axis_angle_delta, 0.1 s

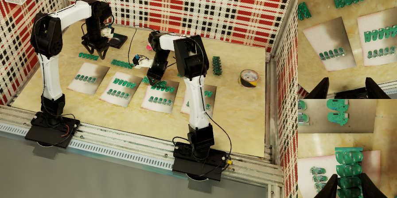R 320 -40 54, 0 21 -98, 100 -8 -1, 36. L 311 221 160, 0 1 -100, -33 -94 -1, 58. Camera -705 -290 1068, 66 18 -73, 26 -97 0

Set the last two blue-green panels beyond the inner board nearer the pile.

right position: 2.9 0.9 1.1; rotation: 0.56 0.12 0.82 3.1; gripper: 2.6
left position: 0.0 0.0 0.0; gripper: 5.8
